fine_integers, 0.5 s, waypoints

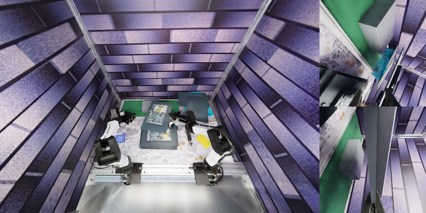R 386 -30 202, 47 88 -10, 6 8 99, 3. L 387 291 182, 61 -60 -52, 52 -19 83, 33. Camera -99 47 920, 63 1 -78, 0 -100 -2
38601,-2969,20223,5407,20499,18666,321,38702,29085,18244,18594,10485,3329,3295

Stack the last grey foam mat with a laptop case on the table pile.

33390,-2077,22180,9900,17659,15023,0,33112,34076,13822,19723,16049,2864,1958
